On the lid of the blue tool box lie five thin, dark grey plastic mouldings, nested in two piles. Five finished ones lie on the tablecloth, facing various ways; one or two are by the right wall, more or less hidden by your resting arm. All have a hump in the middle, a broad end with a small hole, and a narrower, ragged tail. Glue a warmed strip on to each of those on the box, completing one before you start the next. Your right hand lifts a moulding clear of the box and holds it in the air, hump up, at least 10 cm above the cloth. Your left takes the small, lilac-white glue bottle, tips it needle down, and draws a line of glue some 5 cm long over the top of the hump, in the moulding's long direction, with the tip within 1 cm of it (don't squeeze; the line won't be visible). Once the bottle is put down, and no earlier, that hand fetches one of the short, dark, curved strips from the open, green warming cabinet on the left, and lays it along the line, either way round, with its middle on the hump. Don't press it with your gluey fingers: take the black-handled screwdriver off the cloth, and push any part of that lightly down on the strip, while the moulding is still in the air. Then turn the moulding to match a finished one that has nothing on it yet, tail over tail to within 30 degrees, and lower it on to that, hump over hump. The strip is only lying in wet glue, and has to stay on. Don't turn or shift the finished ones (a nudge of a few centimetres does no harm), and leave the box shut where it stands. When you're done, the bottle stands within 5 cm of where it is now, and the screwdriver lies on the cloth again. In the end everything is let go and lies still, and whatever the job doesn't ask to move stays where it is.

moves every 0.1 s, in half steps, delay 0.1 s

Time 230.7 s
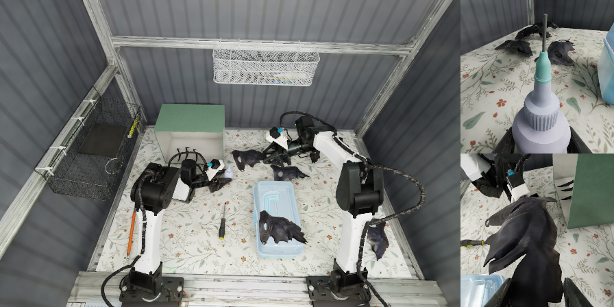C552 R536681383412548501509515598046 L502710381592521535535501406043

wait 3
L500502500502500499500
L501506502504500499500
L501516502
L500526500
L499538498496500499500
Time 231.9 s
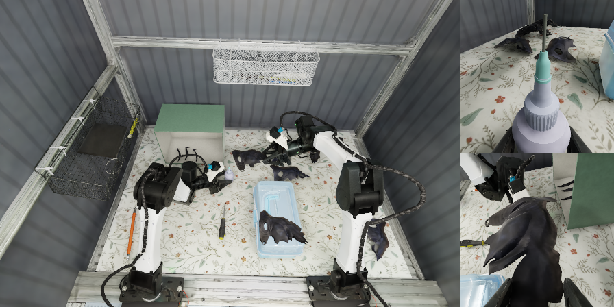C552 R536681383412548501509515598046 L502713381592520535535502406043

L500514500498500501522
L500514500498500501514
L500514500
L500514500
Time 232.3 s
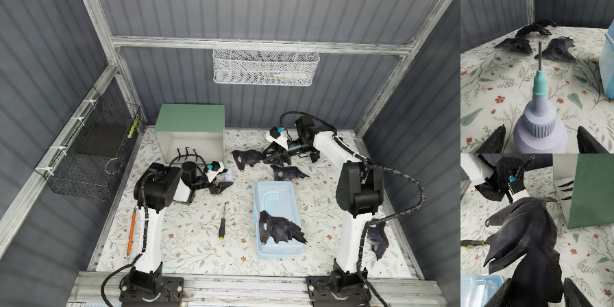C552 R536681383412548501509515598046 L502713381592520535535502406065

L500512500
L492502494497504499500
L483492487497506499500
L464484480496504499500
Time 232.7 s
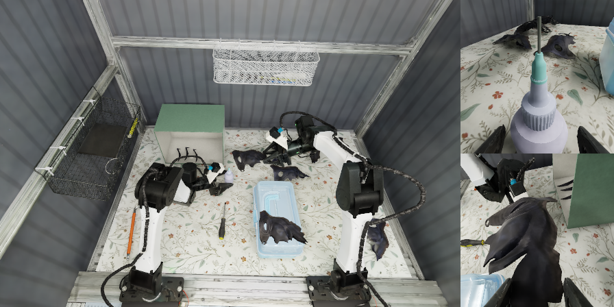C552 R536681383413548501509515598046 L502715381592521534535501406065

L445480474494502500500
L438474476490496501500
L444460484492494501500
L453470503485480505500
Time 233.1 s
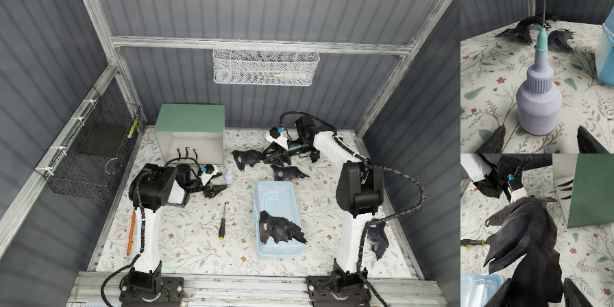C552 R536681383413549501509515599046 L495716378591523535537497407065

L452488515474464511500
L447500525466450513500
L439506532461440515500
L436504535463436514500
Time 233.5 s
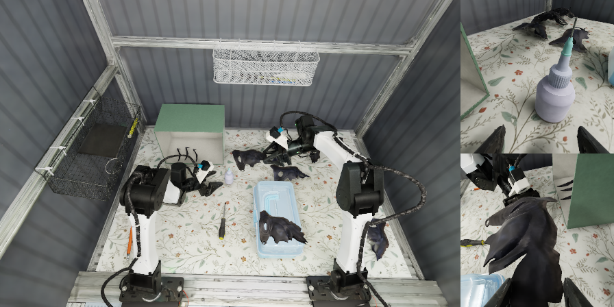C552 R536681383413549501509514599046 L489714380584530546550492414065

L436504535465432515500
L431506535466426517495
L425508535464420520495
L417504535468410523493
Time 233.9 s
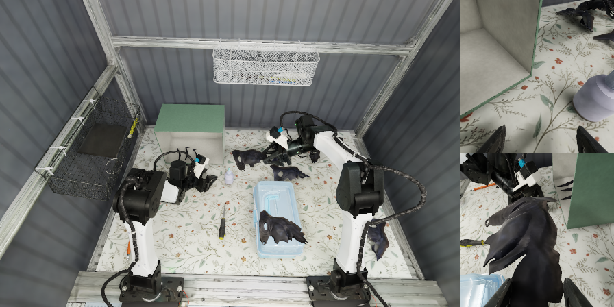C552 R536681383413549501509514599046 L480715387563545564575487435062

L407498538471400528493
L410474548481398527493
L418454552492400526493
L437444546502416518493
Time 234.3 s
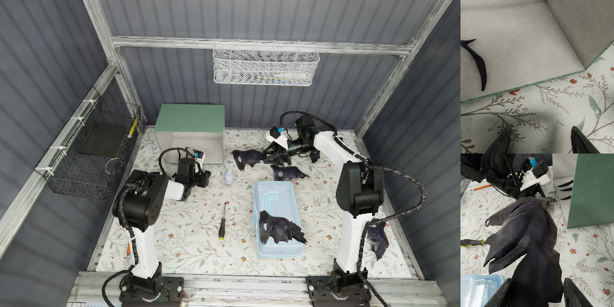C552 R536681383413549501509514599046 L472717392526561575596493472052

L453444538506430513493
L471454533506452506493
L484464535506468500493
L476486542504480499493
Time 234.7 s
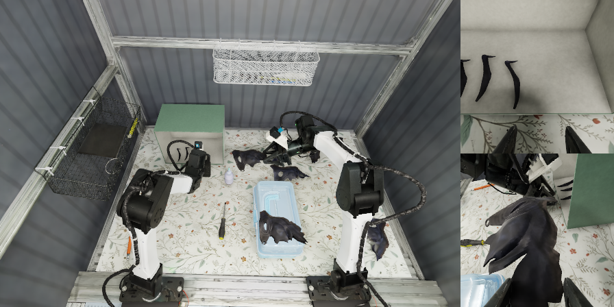C552 R536681383413549501509514599046 L470709399501559581600500498041

L467510546500486500493
L457522548496488501493
L449520550498490501493
L454510540498492501493
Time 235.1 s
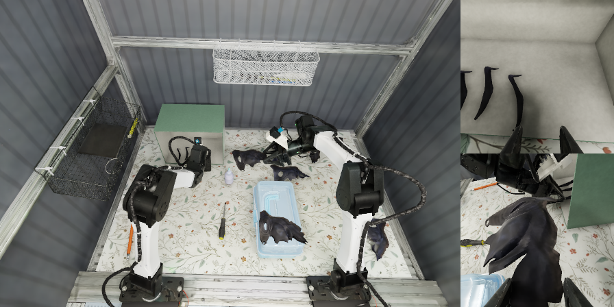C552 R536681383413549501509514599046 L467711406497558581600500504031

L466502530501494502494
L480496517
L489494510
L490492507
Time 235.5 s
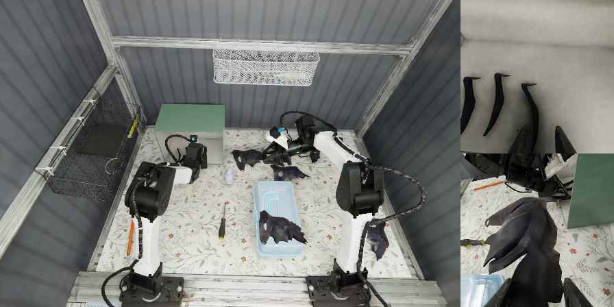C552 R536681383413549501509514599046 L463713410495558581600500506024

L490492507
L490492507
L491494505
L492498502
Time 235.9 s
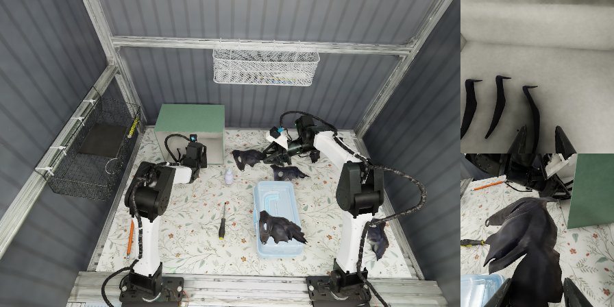C552 R536681383413549501509514599046 L463712411495558581600500507024

hold
hold
hold
hold
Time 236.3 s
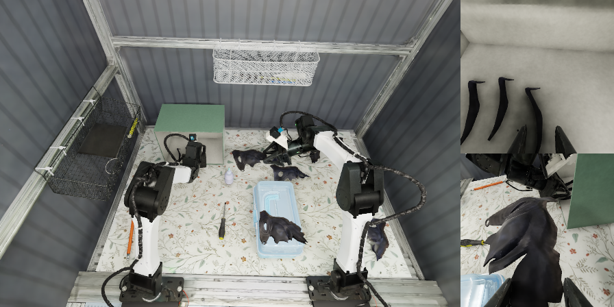C552 R536681383413549501509514599046 L462712411494558581600500507024

L500504506
L500508513502500499500
L499516515
L497524516
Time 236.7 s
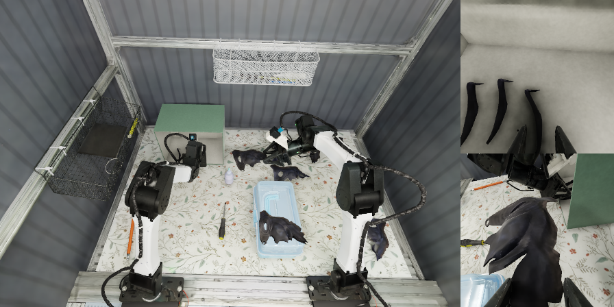C552 R536681383413549501509514599046 L462713412494558581600500507024

L499520515
L502512518
L504504518506500498500
L504502518
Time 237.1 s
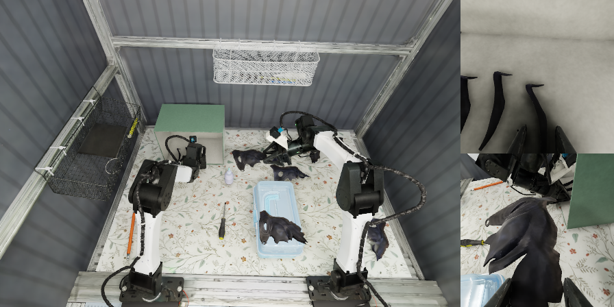C552 R536681383413549501509514599046 L461718413493560580600501507024

L502498512
L501498508
L499498504
L501498504
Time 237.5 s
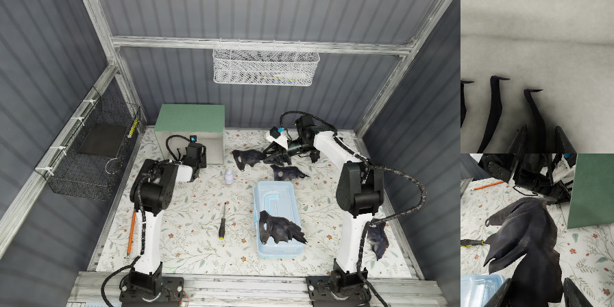C552 R536681383413549501509514599046 L461719415493559580600501508024

L501498504504500499495
L501498504504500499495
L501498504502500499495
L501498502502500499495
L501498502502500499495
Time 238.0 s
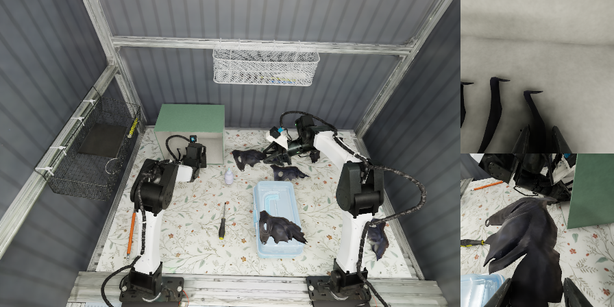C552 R536681383413549501509514599045 L461719415493559581600501508017

L501498502500500500495
L500500500499500498495
L500500500499500498495
L500500500500500500495
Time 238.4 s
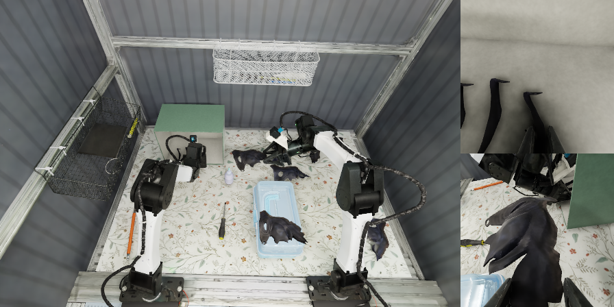C552 R536681383413549501509514599045 L461718415494558581600500507009

L500500500500500500495
L500500500500500500495
L499500498500500500495
L499494492498500501508
L499484484496500501500
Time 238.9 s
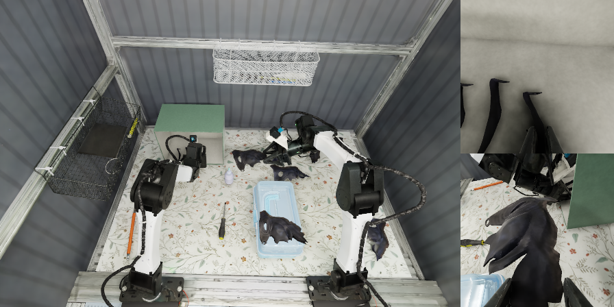C552 R536681383413549501509514599045 L461718415494558581600500507008

L500476481498500501500
L501466479
L501466479
L503468482
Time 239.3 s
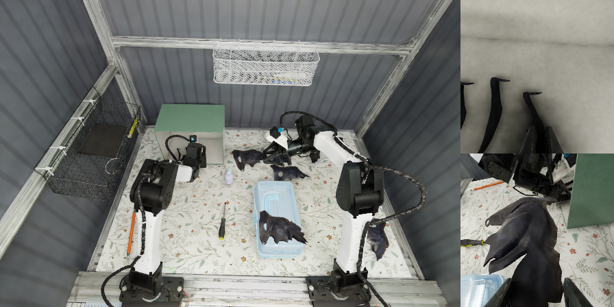C552 R536681383413549501509514599045 L461718415494559581600500507008

L501472485
L501476485
L501478485
L504476486
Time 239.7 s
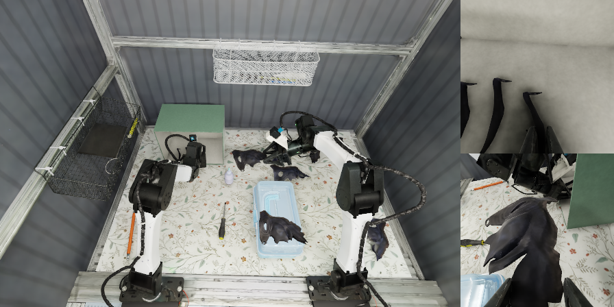C552 R536681383413549501509514599045 L461717414494559581600501507008

L501478489
L500484494
L499496496
L499506496
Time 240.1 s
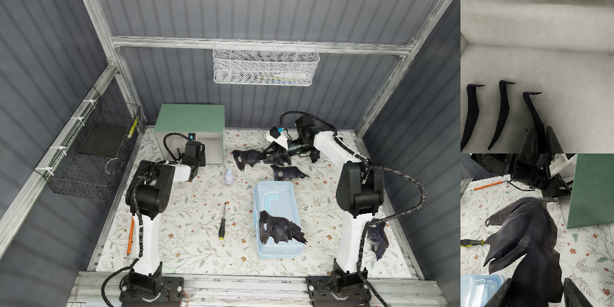C552 R536681383413549501509514599045 L461713413494558581600500507008

L499508498
L499506498
hold
hold
hold
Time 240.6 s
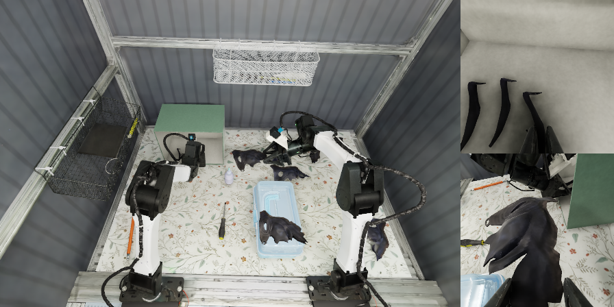C552 R536681383413549501509514599045 L460714413493559581600501508008

hold
L503498491
L504494480
L506484460501504502500
L511466448501508504500
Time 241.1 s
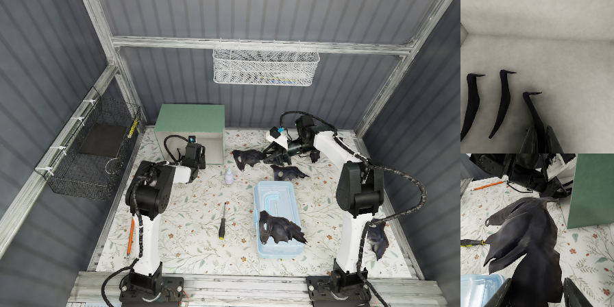C552 R536681383413549501509514599045 L461716410493561579600502508008

L520456443498522507500
L529458440492534513500
L538464435485546518500
L546470428481556519500
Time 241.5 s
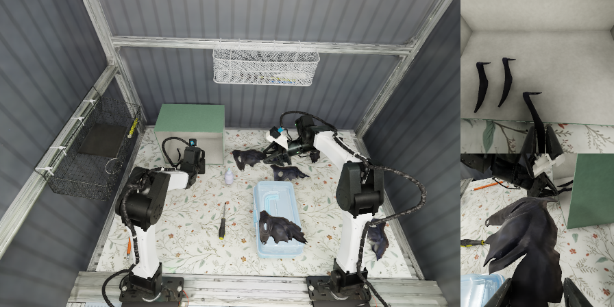C552 R536681383413549501509514599045 L463710400497562578600505499008

L556466421478564516500
L563460415479568513500
L573446413477572505500
L579438413474576498500
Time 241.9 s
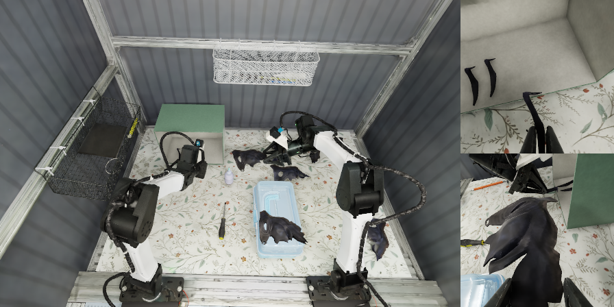C552 R536681383413549501509514599045 L469701390513568573596511473008

L584422427478576490500
L590396446484576482500
L588388459489572480500
L585388464493570479500
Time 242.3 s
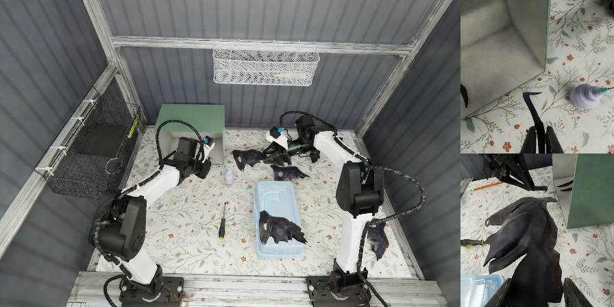C552 R536681383413549501509514599045 L480689382537572559582504443008

L584406460493570479500
L583422457491572480500
L588442453490576482500
L592460452488580483500
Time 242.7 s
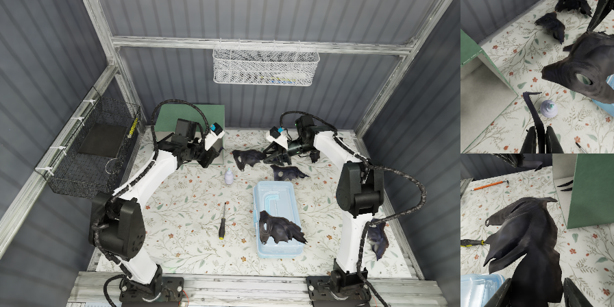C552 R536681383413549501509514599045 L491670380559566546562499422008

L597474454491582484500
L600478459495582485500
L598488483505568488500
L594496503511556488500
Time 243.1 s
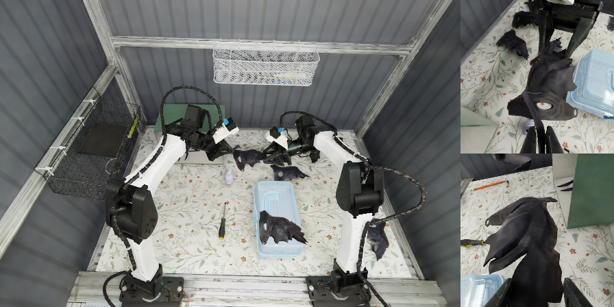C552 R536681383413549501509514599045 L505664379574563523532497405008

L581510510508538491500
L571518513503526491500
L553520502498518492500
L542516499496514493500
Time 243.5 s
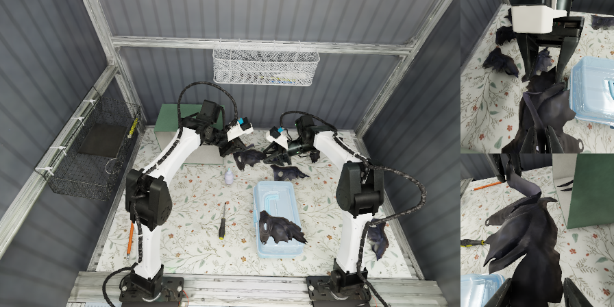C552 R536681383413549501509514599045 L517665381578561514516501401008

L527506500498512492500
L520500502498510492500
L513500502498508492500
L513502500496508493500
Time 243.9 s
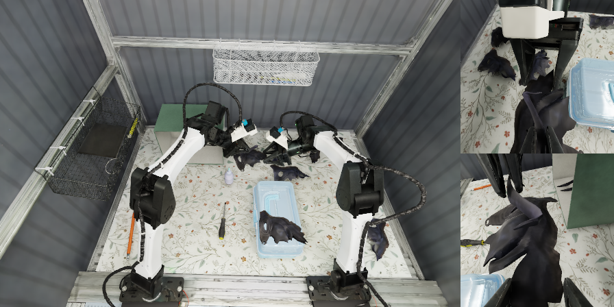C552 R536681383413549501509514599045 L519666381578561512514501401008

L512506498496508493500
L512506498496508493500
L510506499496508493500
L508502499498506494500
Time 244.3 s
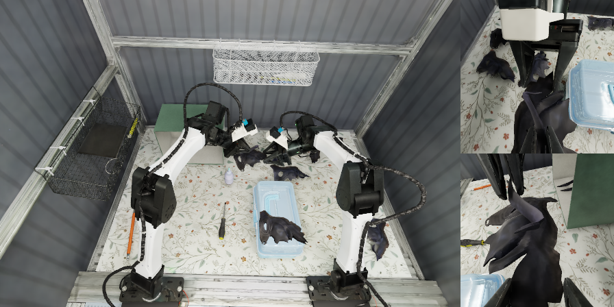C552 R536681383413549501509514599045 L520666381579560510513500401008

L504498499
L501494497
L500496500
hold
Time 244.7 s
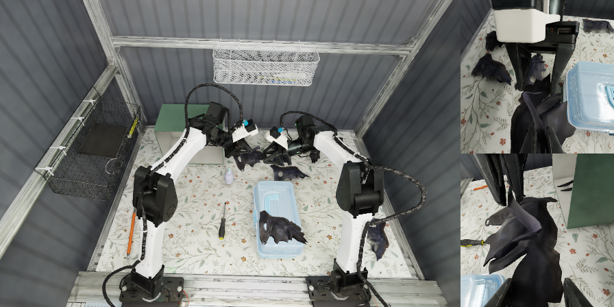C552 R536681383413549501509514599045 L521667381581559508511498401008

L499496503
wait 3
L506502506
L514506512504498499500
L517514513
L520528510
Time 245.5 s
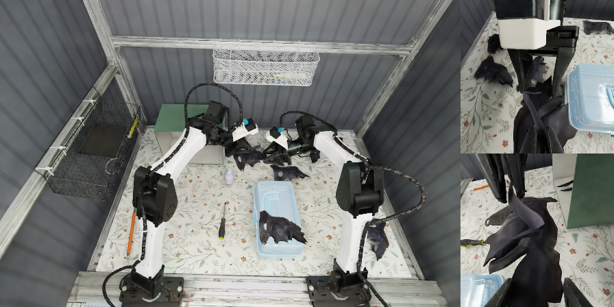C552 R536681383413549501509514599045 L522665381581558509510501401008

L517534507
L511540503493498504500
L504546501491498505500
L499550496487498506500
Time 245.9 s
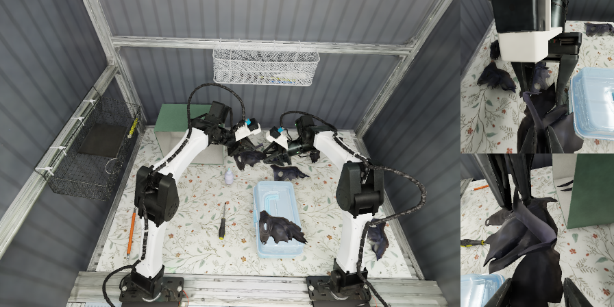C552 R536681383413549501509514599045 L524666383582556510509504400008

L499546496489496506500
L498540494489496506500
L499534496491496505500
L499528496491496505500
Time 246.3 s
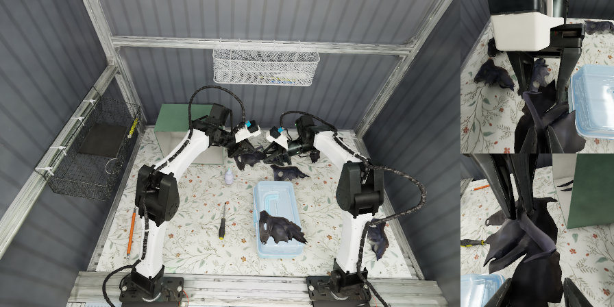C552 R536681383413549501509514599045 L524668382582557509509502400007

L499528496491496505514
L499528496491496505514
L499524496493498504508
L499518498495498504500
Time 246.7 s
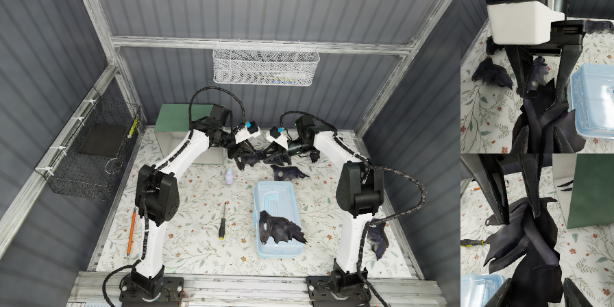C552 R536681383413549501509514599045 L524670382582557508510500400020

L498512501
L499510503
L499508503
L498506501
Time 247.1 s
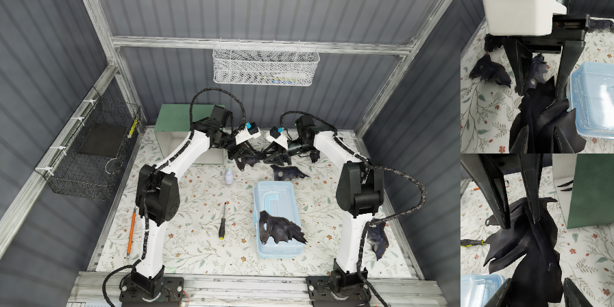C552 R536681383413549501509514599045 L524671382581558508510499401021

L491498492497500503500
L482492485493500504500
L475474487497498503500
L467456488499496504500
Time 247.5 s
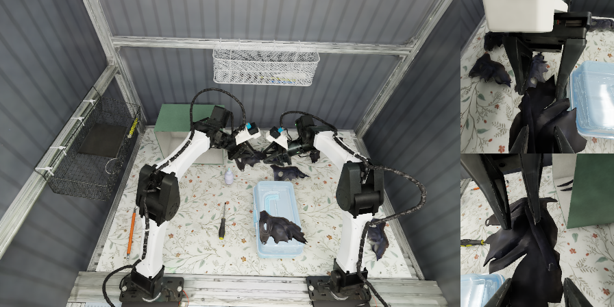C552 R536681383413549501509514599045 L524672382581558508511499401021

L454456481494478514500
L440458477491458524500
L431460461486442530500
L429460449486434530500
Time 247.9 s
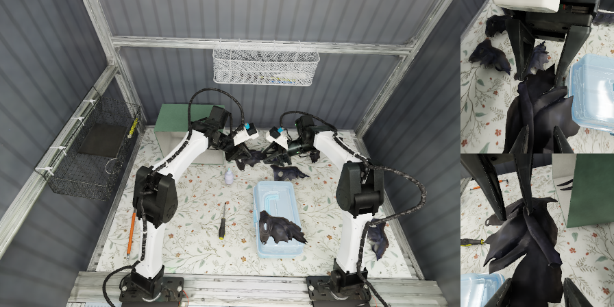C552 R536681383413549501509514599045 L519672380574566512521494402021

L432470432488426527500
L434482420485420526500
L436500420488412521530
L439508429495406516530
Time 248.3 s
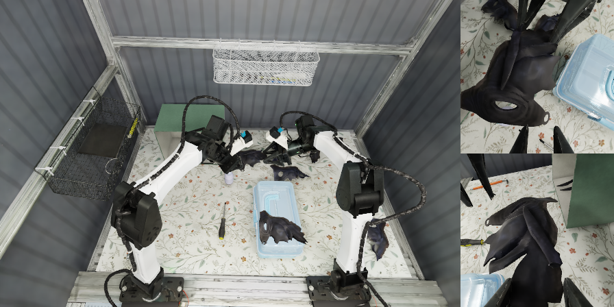C552 R536681383413549501509514599045 L510673366555580525552491415028

L442528432501400510515
L448538437509394503500
L456548436520396496500
L463552436526400489500
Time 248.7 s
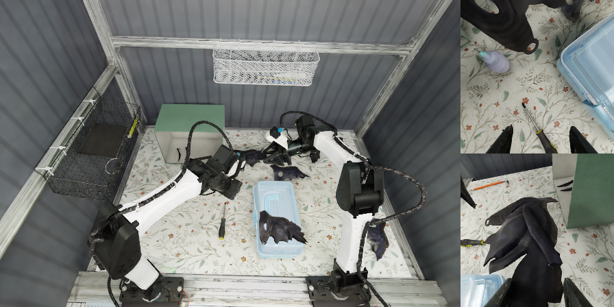C552 R536681383413549501509514599045 L504685348530588538583496444050

L468552439533412485500
L473548443536422480500
L476540451536438480500
L479534454533450479500
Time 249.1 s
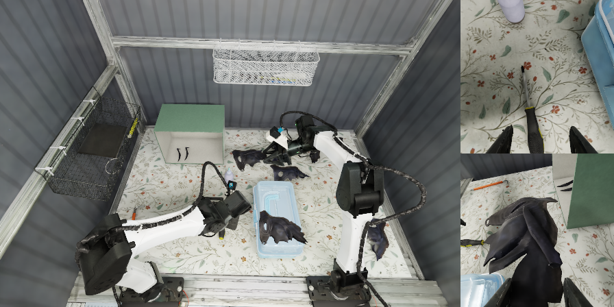C552 R536681383413549501509514599045 L499701331512585552597502474050

L480524464528462483500
L481520468523472486500
L486508482518482490500
L486506488513488496500
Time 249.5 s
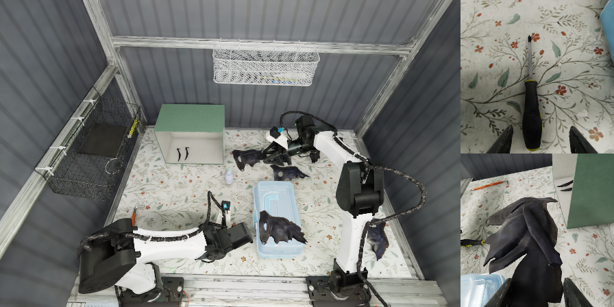C552 R536681383413549501509514599045 L497710321508580560599501487050

L487498500510492499500
L489492506511492501500
L489490510509494501500
L489490510509494503500
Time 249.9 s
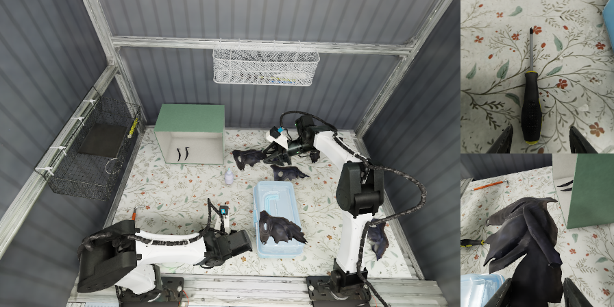C552 R536681383413549501509514599045 L497711319508579561599498489050

L489492510508496504500
L489492510508496504500
L490492507506498504500
L491494505505498503500
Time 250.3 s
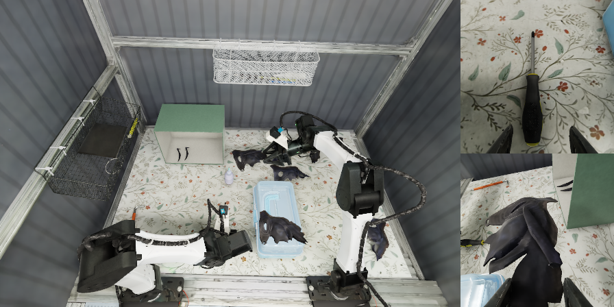C552 R536681383413549501509514599045 L496711320507577563600499490050

L492496502
L494498500
L496498499
hold
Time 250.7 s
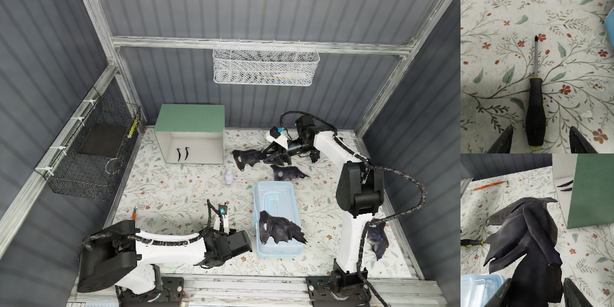C552 R536681383413549501509514599045 L496710321506576565600500491050

hold
hold
hold
hold
